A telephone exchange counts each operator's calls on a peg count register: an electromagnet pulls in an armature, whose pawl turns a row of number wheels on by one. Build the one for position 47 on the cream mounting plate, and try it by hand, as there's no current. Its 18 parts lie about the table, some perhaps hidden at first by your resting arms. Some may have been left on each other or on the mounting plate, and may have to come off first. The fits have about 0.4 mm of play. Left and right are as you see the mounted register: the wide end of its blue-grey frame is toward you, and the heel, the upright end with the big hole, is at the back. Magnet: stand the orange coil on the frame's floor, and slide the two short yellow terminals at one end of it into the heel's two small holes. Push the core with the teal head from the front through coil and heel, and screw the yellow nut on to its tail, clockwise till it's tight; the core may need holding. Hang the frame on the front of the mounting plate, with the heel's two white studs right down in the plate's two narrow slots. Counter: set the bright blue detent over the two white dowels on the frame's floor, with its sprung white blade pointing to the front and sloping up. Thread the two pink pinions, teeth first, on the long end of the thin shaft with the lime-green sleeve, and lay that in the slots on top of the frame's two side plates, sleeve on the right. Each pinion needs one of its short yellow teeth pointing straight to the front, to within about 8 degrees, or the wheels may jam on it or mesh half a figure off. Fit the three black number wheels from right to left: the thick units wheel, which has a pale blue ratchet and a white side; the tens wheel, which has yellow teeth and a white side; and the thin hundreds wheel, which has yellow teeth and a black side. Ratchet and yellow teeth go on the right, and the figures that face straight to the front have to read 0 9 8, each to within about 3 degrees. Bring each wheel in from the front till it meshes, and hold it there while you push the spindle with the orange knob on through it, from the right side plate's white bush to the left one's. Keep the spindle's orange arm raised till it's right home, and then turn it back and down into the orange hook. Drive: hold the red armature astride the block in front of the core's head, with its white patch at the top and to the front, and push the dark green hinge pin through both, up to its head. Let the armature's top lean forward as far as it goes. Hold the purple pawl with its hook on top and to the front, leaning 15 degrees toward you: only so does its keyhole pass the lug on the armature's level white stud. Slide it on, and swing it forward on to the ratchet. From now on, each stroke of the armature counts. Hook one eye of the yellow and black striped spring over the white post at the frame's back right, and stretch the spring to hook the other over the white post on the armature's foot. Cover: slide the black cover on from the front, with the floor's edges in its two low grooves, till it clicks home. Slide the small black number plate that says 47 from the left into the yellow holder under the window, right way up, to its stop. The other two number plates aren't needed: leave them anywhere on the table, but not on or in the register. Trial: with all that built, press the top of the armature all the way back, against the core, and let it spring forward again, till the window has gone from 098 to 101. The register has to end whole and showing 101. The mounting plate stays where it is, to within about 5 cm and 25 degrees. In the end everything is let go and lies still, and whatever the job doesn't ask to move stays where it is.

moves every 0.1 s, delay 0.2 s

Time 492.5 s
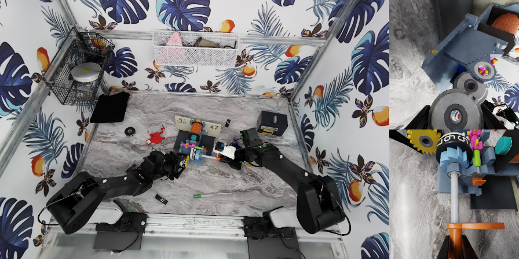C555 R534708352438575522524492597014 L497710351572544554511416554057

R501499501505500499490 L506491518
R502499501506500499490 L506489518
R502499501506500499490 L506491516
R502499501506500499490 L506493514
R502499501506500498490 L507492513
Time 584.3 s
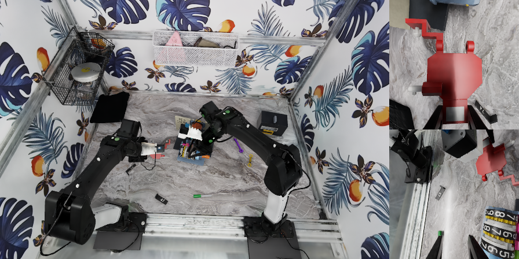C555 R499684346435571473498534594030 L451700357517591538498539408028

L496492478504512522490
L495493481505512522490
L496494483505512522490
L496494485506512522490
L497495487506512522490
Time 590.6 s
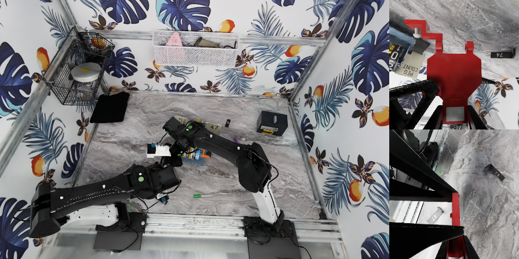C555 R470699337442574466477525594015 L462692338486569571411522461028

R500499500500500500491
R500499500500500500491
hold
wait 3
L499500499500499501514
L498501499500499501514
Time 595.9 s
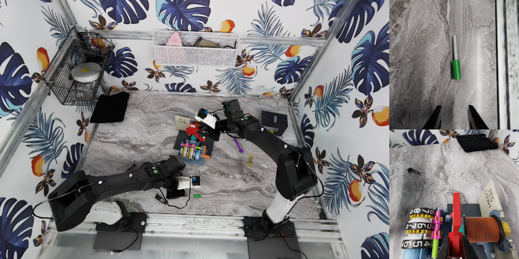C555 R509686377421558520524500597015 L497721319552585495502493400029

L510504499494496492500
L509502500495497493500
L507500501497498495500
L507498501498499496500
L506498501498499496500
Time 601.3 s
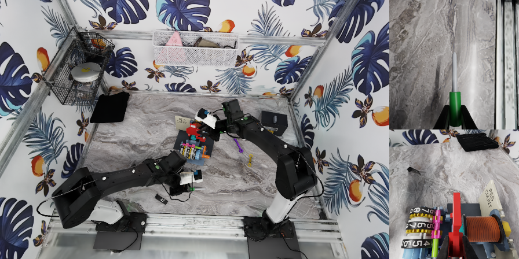C555 R509687377421558520524500597015 L499718321554584491505486401013

L485466504500507495490
L483464502499508496490
L485469502499507496490
L485468505500508495490
L482468506500509494490
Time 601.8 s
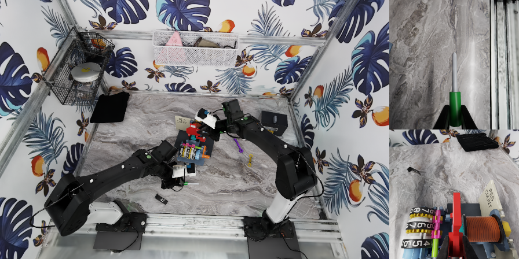C555 R509687377421558520524500597015 L491707326555583490503486401013

L483470509501508494490
L483472514501509494490
L483477517501510494490
L482479522501509494490
L482483524502509494490
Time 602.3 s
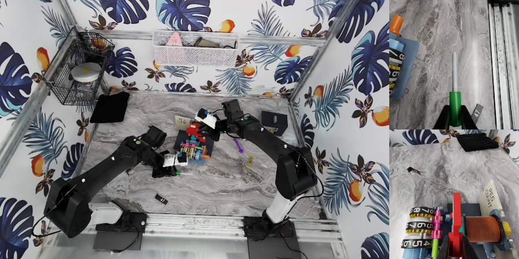C555 R509687377421558520524500597015 L484698334556582490498489401013

L484485525502510494490
R500499501 L484488527502509494490
R500501501501500501490 L484490529501509494490
R499503501 L484491530501509493490
R499504501 L485492528501508493490
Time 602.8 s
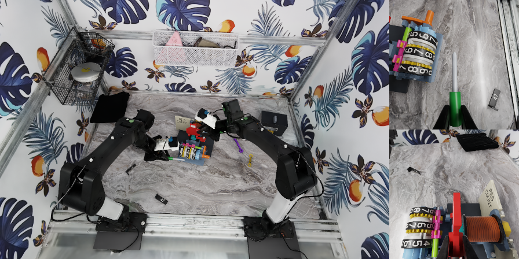C555 R509687377421558520524500597015 L475695350557582490492493401013

R500508500 L485492527500508493490
R500511499 L484492527500507494490
R500512499 L485491526500507494490
R500511499501499501490 L486493526500506494490
R500510499 L487494527500506493490
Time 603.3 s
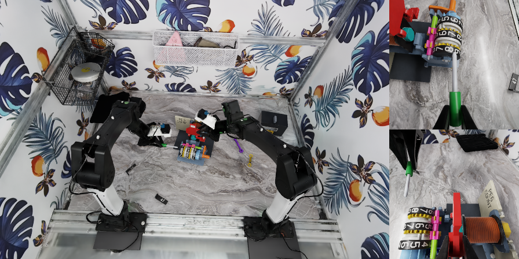C555 R509688377421558520524499597015 L467695366557581488486496401013

R501510499 L487496530500505493490
R500507499 L492496518498504493490
R500507499 L497502517499503494490
R501507499 L502506519500503494490
R501509499 L503511530502502494490
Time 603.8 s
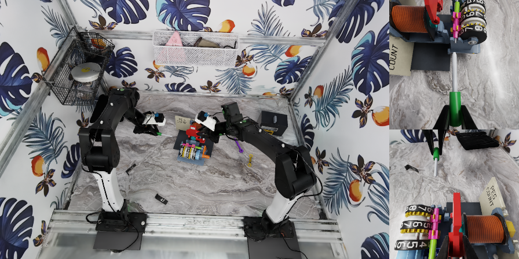C555 R509691377421558521524499597015 L462696379558581487480499402013

R501508499 L503511525501501494490
R501509499 L511517518502500494490
R500509499 L518521513502500494490
R500509498 L525526512502500493490
R500507498 L522522509500500494490
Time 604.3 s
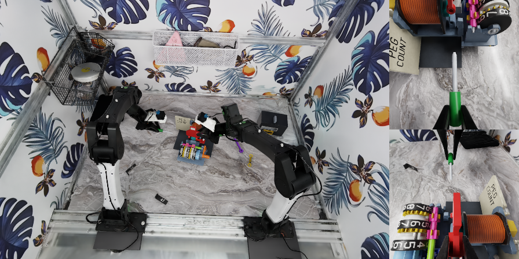C555 R509693377421558521525499597015 L462703389558581489478503402013

R501507498 L523521503498500494490
R501507499 L521517499497499494490
R501508498 L521516495496499494490
R501508498 L521515494496499495490
R500506498 L519513495496500495490
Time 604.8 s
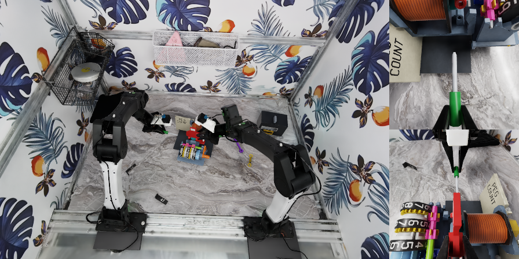C555 R509694377421557521525498597015 L469712390559580489477504403013

R500505499 L514509496496499495490
R500505498 L513505495496499495490
R500506498 L513503493495499495490
R501507498 L515502492495500495490
R501508498 L516501491495500495490
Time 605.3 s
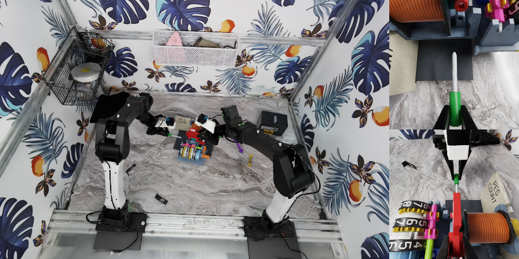C555 R509695378421557521525499597015 L472715390559580489477504403013

R501508498 L516502490495500495490
R501506498499499500490 L513502491495499495490
R500505498 L510500492495499495490
R500504498 L508498494496499495490
R501503498 L507497494496499495490
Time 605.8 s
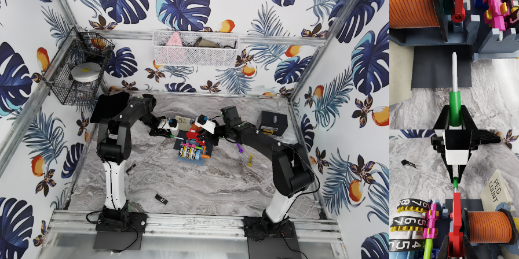C555 R509697378421558521525499597015 L475716388559580487476502403013

R500503498 L507497494496500495490
R500503498 L507497494496500495490
R500503498 L506498494497500496490
R500502498 L504499495497500497490
R500502498 L503501495497500498490
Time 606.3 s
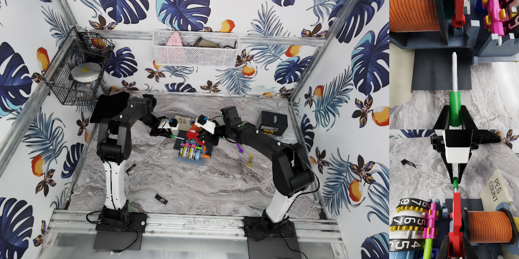C555 R509697378421558521524499597015 L476715388561578487476502403013

R500502498 L501501497
R500502498 L500501498
R500502498 L500502499
R500502498 L499502500
R500502499
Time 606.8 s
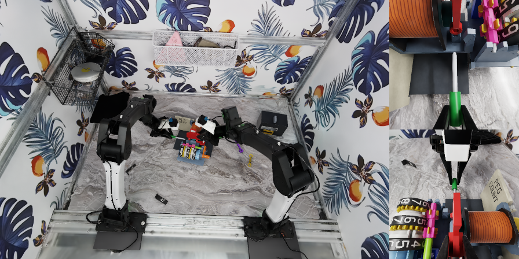C555 R509697378420557520524499597015 L477715387563576485476500403013

hold
hold
R501497500
R501497500
R500497501
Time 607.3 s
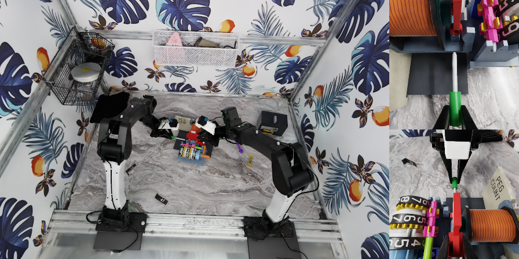C555 R509698377421558520524500597015 L477716386563576484476499403013

R500498501501500500490
R500498501
R500498501502500501490
R500499501
hold
R500500501
R499500501503499500490
hold
R499500501
R500501502
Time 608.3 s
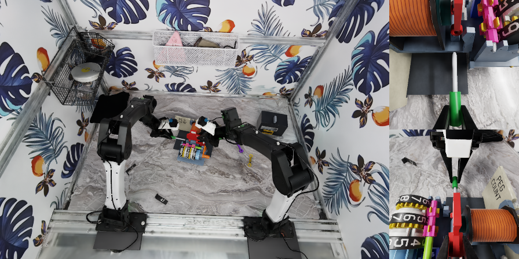C555 R509699377421558520523499597015 L477716386563576484476499403013

R500502502
R500502502
R499502501
hold
R500502501
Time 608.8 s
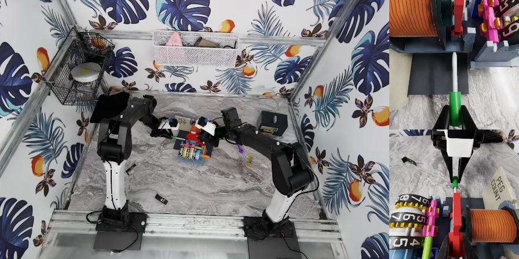C555 R509699377421557520523498597015 L477715387563576484476500403013

hold
hold
hold
hold
R500501501
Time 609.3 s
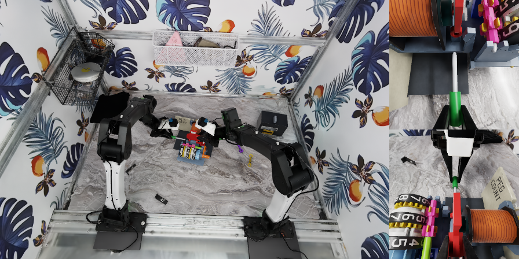C555 R509699377420557521523497597015 L477715387563576484476500403013

R500502502
R500504502
R500505502
R500505501
R500505501
R500503501
R500503501
R500503501
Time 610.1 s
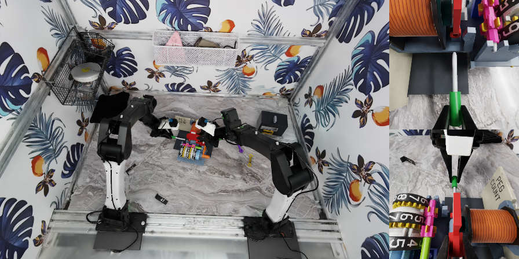C555 R509700378420557521523497597015 L477715387563577484476500403013

R500502500
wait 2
R500501500
R500502501
R500504500
R500505500
R500504500
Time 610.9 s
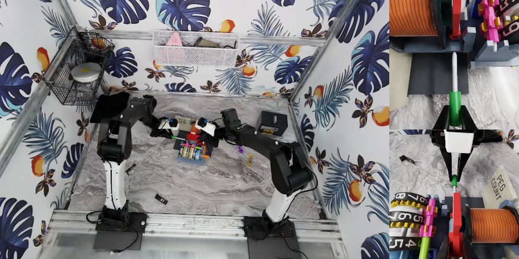C555 R509701378421557521523497597015 L477716387562577484476500403013

hold
hold
hold
hold
hold
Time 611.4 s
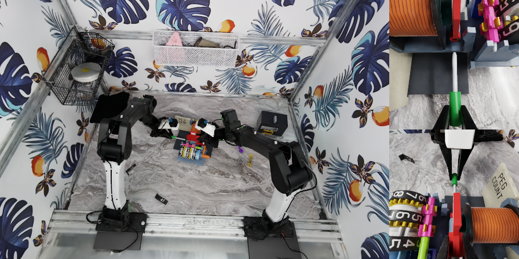C555 R509702378421557521523497597015 L477716387562577485476500403013

L501500499501499502490
L502499499501499503490
L503499499501499503490
L504497498501499503490
L505495498502499503490
L505494499502499503490
L505493499502499502490
L505492499503499501490
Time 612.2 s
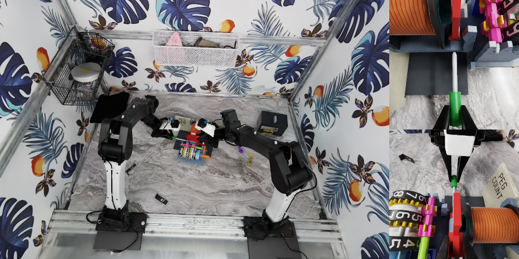C555 R509702378421557521523497597015 L478717386559579484476498403013

L505492500503499501490
L506491500503499500490
L506491499
L506491499503499500490
L505491499503499500490
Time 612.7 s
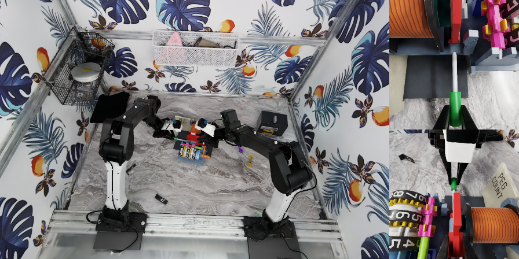C555 R509702378421557521523497597015 L479717386558580484476498403013

L503491499
L502491499
L501492499
L501492499
L501493499
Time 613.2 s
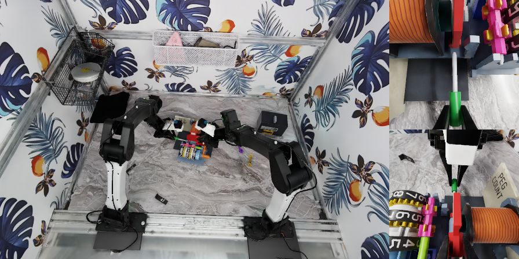C555 R509702378421557521523497597015 L480717386558580484476498403013

L502495500
hold
hold
L499502500
L499502500
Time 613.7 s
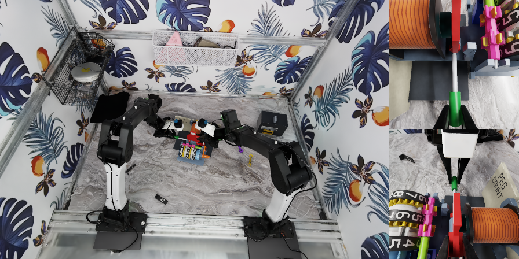C555 R509702378421557521523497597015 L480714386558580487477501403013

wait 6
L500502499
L500502499
L500503499
L501503499
L501502500
hold
hold
hold
hold
hold
L502501500
L503501499
L504501499
L504501499
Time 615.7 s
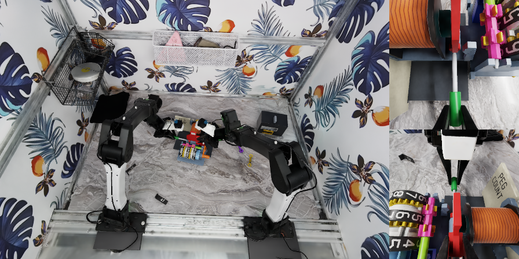C555 R509702378421557521523497597015 L481715385558580487477501403013

L504501498
L506501498
L506501497
L505500498
L505500497
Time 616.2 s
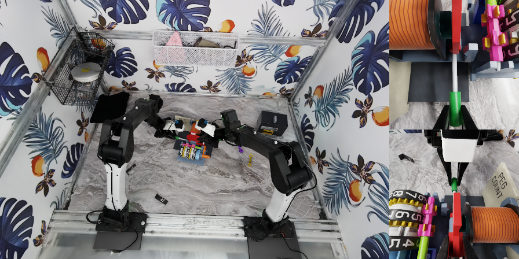C555 R509702378421557521523497597015 L481715385558581487477501403013

L505499497
L505499497
L505499497
L505498498
L505498498
L505498498
L505498498
L505498498
L504498498
L504498498
L501497500
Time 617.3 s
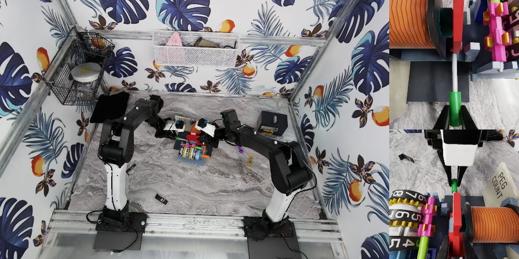C555 R509702378420557520523497597015 L482716385556582487477500403013

L498496502
L498496502
L498496502
L498497502
L499497501
L500497501
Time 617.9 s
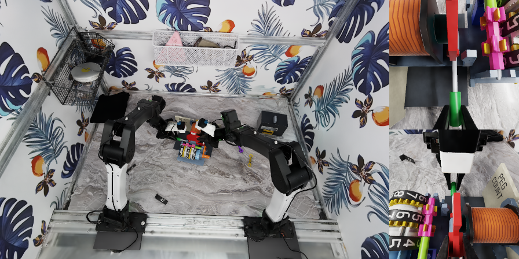C555 R509702378420557520523497597015 L483716384557581486476500403013

L500497501
L500497501
L500497500
L495497501
L491498502
L491498502
L490498504
L491500507
L491501508504501502490
L489504508504501504490
L485507507503501507490
